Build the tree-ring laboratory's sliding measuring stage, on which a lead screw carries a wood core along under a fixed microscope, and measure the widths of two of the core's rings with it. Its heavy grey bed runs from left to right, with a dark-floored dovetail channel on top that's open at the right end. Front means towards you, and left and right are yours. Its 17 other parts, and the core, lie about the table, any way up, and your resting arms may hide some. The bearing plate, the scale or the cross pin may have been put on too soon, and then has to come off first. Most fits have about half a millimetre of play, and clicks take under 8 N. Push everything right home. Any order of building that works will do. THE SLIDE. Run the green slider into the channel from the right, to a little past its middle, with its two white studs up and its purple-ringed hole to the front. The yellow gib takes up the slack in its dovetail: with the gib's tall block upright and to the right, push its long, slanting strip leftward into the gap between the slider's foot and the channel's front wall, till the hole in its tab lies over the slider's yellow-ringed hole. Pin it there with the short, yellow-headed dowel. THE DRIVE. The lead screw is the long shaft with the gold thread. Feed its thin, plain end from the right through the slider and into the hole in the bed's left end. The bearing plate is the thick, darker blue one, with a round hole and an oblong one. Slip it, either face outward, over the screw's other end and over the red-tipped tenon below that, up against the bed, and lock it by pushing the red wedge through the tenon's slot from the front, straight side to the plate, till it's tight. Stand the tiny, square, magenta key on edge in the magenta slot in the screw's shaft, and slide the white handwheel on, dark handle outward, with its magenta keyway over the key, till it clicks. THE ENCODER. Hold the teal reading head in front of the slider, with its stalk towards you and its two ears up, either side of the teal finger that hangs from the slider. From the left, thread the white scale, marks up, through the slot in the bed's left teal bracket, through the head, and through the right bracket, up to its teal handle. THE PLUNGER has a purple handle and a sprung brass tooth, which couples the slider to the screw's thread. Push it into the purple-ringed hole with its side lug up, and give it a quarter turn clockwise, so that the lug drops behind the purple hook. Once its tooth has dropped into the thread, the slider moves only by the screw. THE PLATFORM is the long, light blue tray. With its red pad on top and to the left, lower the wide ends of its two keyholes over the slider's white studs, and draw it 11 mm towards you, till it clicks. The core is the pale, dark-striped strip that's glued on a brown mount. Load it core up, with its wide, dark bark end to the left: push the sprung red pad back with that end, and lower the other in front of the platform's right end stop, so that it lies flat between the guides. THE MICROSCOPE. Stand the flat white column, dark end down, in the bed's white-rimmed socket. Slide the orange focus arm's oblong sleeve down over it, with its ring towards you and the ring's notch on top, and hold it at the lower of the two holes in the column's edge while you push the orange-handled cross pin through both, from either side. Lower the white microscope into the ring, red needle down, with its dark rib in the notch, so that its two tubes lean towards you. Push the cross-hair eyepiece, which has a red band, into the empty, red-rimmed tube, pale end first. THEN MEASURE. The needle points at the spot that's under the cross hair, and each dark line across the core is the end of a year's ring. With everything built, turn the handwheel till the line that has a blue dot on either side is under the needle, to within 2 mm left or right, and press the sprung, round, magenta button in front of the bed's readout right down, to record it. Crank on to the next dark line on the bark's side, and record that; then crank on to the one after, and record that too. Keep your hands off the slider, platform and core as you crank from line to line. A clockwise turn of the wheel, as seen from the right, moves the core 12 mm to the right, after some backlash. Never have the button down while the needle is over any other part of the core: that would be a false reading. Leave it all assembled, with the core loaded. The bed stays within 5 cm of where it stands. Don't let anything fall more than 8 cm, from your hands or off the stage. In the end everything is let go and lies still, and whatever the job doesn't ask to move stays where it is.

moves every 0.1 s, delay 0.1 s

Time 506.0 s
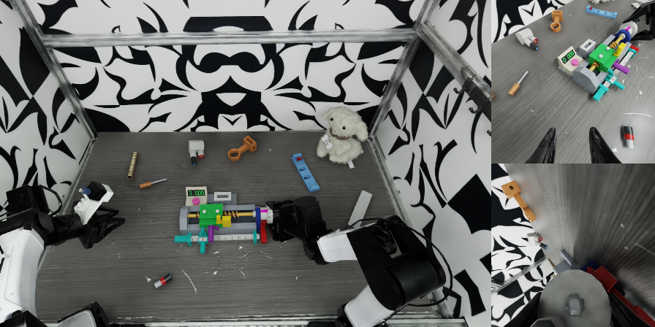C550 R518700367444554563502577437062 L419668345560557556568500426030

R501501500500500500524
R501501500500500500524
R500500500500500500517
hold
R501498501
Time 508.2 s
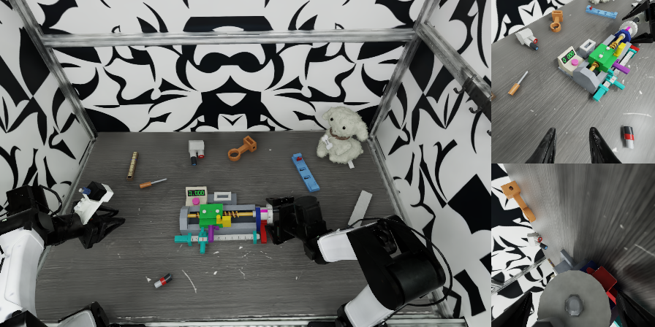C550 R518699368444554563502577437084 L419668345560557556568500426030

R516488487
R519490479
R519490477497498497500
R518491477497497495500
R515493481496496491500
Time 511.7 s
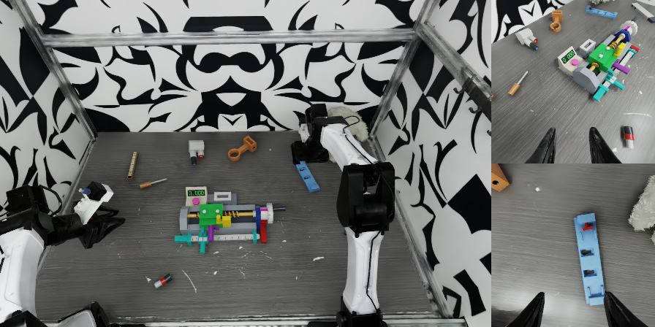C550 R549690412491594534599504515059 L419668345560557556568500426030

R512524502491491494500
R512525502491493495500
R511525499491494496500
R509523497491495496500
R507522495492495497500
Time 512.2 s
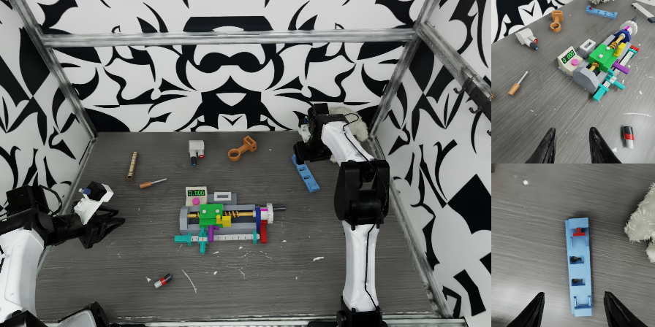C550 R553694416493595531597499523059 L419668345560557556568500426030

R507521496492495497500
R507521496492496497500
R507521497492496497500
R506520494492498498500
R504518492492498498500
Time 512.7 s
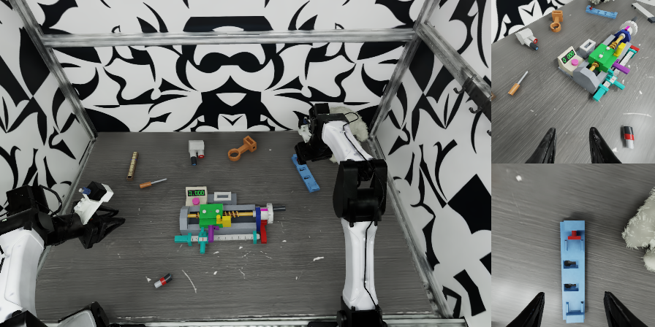C550 R555697418494595529596497527059 L419668345560557556568500426030

R503517491492499498500
R503516492493499499500
R502516492493499499500
R502517491493500499500
R502515492494500499500
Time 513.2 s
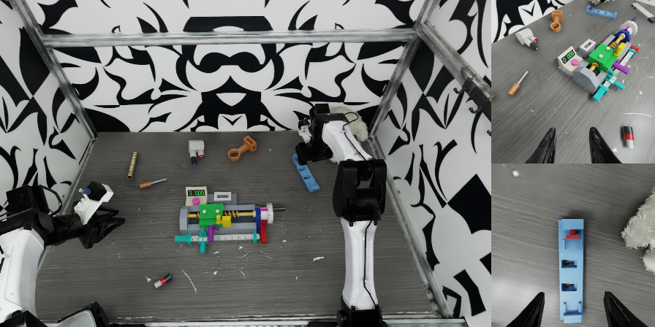C550 R555698418495596527596497528059 L419668345560557556568500426030

R502510494496500499500
R501503497
hold
hold
hold
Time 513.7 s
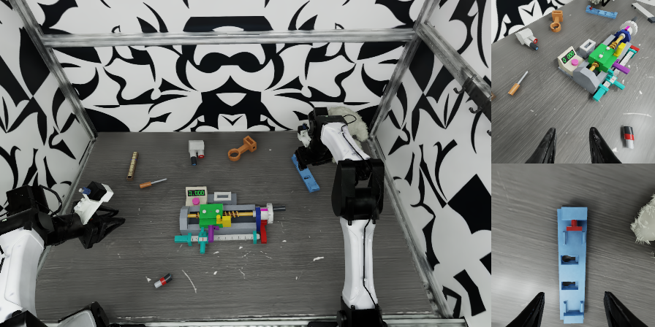C550 R556701416496597523596497529059 L419668345560557556568500426030

hold
R497508504
R494516506501499500500
R492520508
R493522508
R494520507
R495517506
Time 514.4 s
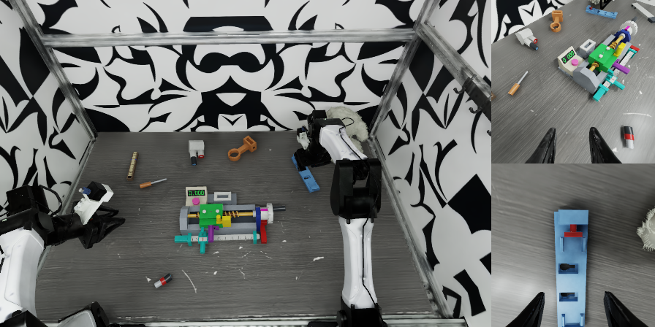C550 R556706417496597523596497529059 L419668345560557556568500426030

R494515505
R494511504
R494512503
R494513502
R494514502
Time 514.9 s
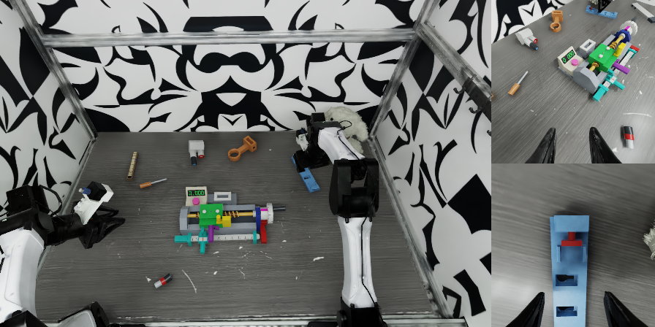C550 R556709419496597524596497529059 L419668345560557556568500426030

R494513501
R494511500
R494509499
R494507499
R494507499
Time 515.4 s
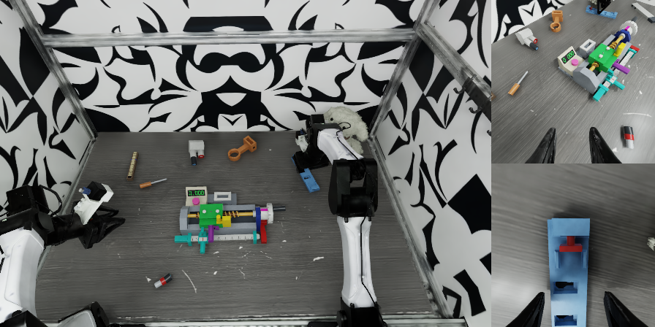C550 R556711420496597524596497529059 L419668345560557556568500426030

R494507498
R494507498
R496505498
R499502500
hold
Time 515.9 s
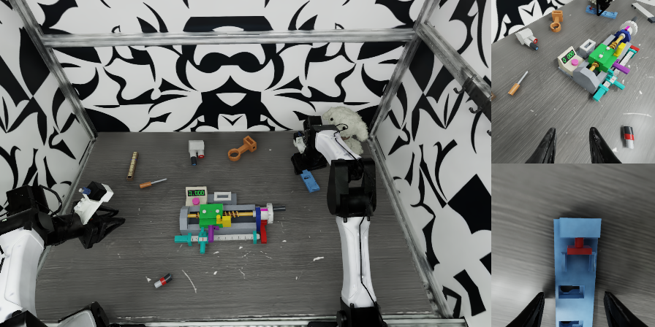C550 R554713419496597524595497530059 L419668345560557556568500426030

hold
R501500500500500500466
R501500500500500500466
R501500500500500500482
R501500500500500500487
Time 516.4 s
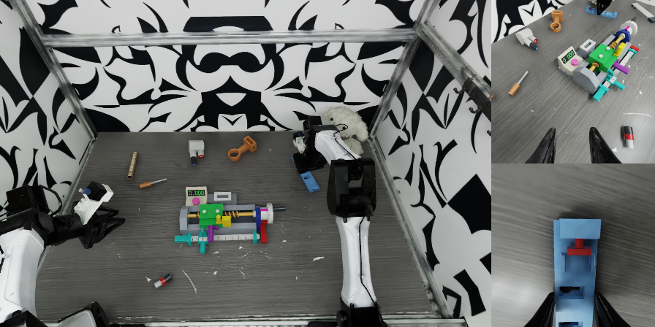C550 R554713419496597524595496530038 L419668345560557556568500426030

R500500500500500500487
R500500500500500500487
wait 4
R499487499
R498475499500499500490
R485465495500495500490
R472456493501491500490
R461458488501487500490
R455457484501484500490
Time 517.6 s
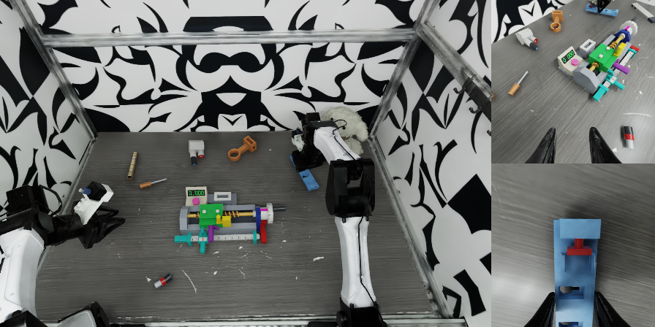C550 R551709418496598521595497532038 L419668345560557556568500426030

R456454484503483500490
R459448485505483501490
R461442486506484502490
R461441486507484503490
R460444483506483503490
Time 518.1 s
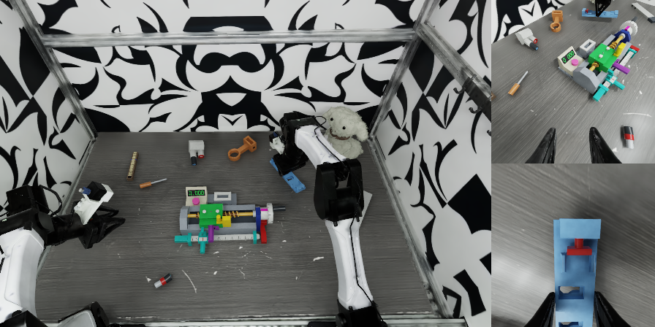C550 R534704411494598516587497550038 L419668345560557556568500426030

R459448481505482503490
R459450480505482503490
R458452479505481503490
R458453478505481503490
R459453480506481504490
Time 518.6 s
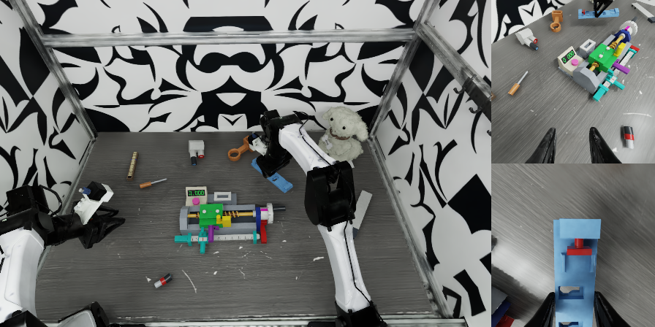C550 R519697403490599514575498566038 L419668345560557556568500426030

R459454479505480504490
R460454477505480504490
R462455476505480504490
R463460472504480504490
R463462470503479504490
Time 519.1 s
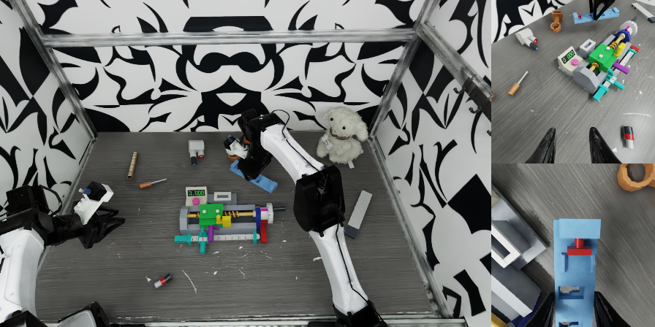C550 R505692397487598513560497580038 L419668345560557556568500426030

R464460471504480505490
R464457471504480505490
R465459468504480505490
R467460468503480505490
R468468465502479505490
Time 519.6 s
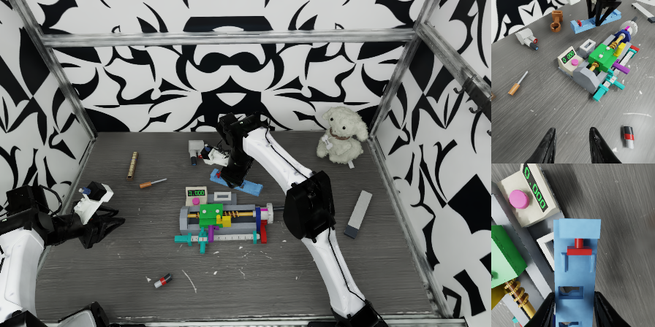C550 R490687385483598509538498592038 L419668345560557556568500426030

R468471464502478505490
R474476469502481504490
R476481470502481505490
R479485473502483505490
R482487476502484505490
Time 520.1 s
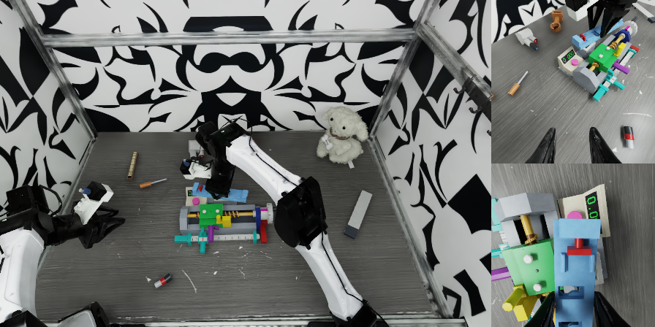C550 R479687374482598504516499599038 L419668345560557556568500426030

R482484481504486506490
R483480485504488507490
R486478487504489507490
R488476489504491508490
R490477489503492507490
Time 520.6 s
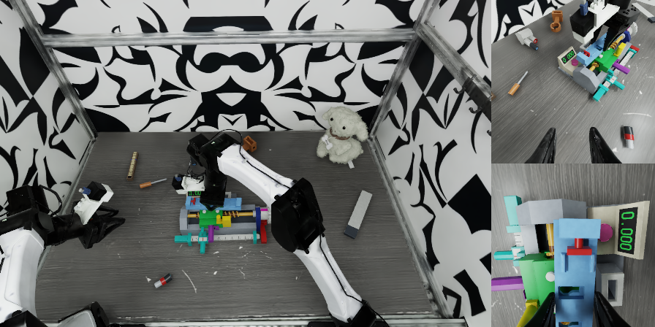C550 R474691369481598501504500600038 L419668345560557556568500426030

R492480489502493506490
R492483489502494505490
R493486488501495505490
R494488488501495505490
R494488488500495504490
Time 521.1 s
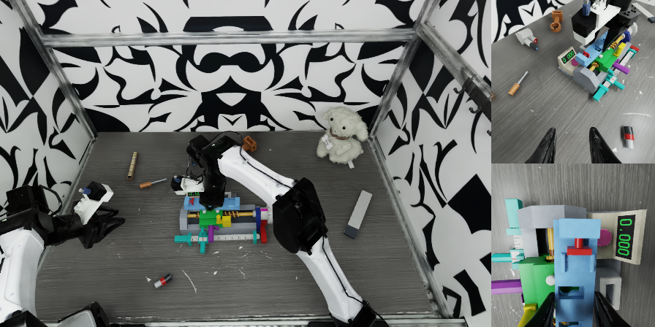C550 R473691369479598503501497600038 L419668345560557556568500426030

R494488488499495503490
R494488488499495503490
R494488488499495503490
R494488488499495503490
R494488488499496503490
R495489489499496503490
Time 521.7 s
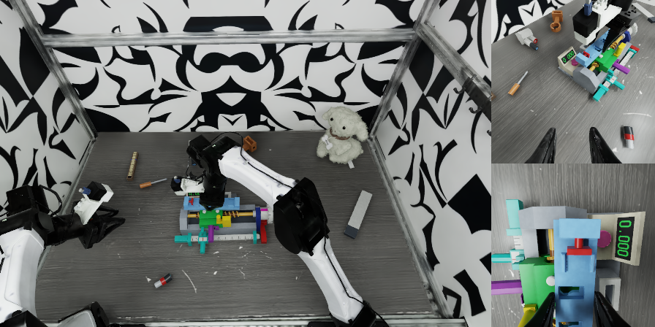C550 R473691369478597504500496600038 L419668345560557556568500426030

R497489490498497502490
R499490493
R503490501
R503490508503502502490
R502491509504502502490
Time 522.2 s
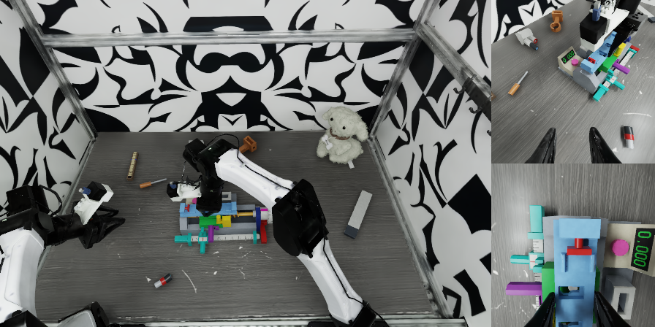C550 R471690363477597499495500600038 L419668345560557556568500426030

R501494507503502501490
R502500506
R502504506
R501505505
R500504504
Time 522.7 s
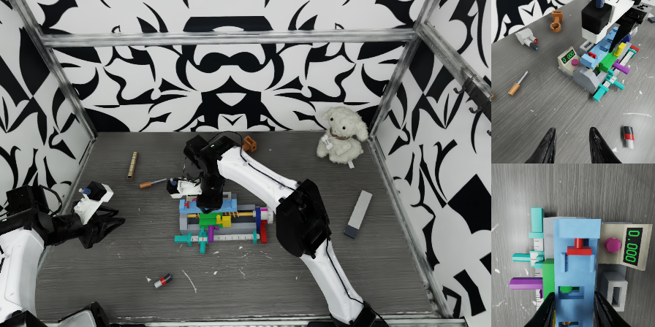C550 R471687364475597501495498600038 L419668345560557556568500426030

R500504503
R499504502
R499504501
R499504501
R499504500
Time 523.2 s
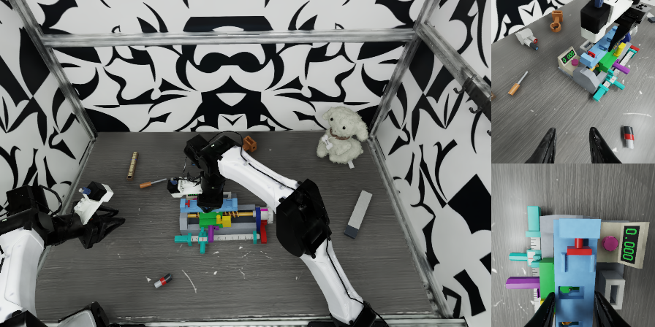C550 R472687365476597502496497600038 L419668345560557556568500426030

R499504500
R499504500
R500504499
R500504500
R500504499
R500503499
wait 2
